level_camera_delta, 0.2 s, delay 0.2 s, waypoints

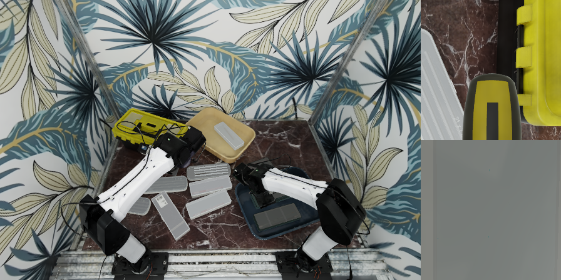R 238 821 355, 37 91 21, 31 9 -95, 67. L -160 640 417, -42 77 48, 31 -38 87, 27. Camera 883, 1 78 63, 100 -1 0

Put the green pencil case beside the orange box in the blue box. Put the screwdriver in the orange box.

R500500504500501499473 L540480560506516507475
